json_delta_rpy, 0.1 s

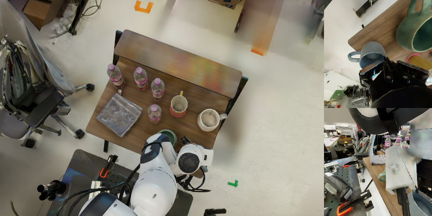R 545 -179 78, 27 -5 -96, 50 86 9, 5. Camera 391 -90 1264, 22 10 -97, 40 -91 0

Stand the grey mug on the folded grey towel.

{"arm": {"position": {"x": -2.1, "y": 3.7, "z": 17.6}, "grip": 0.00}}
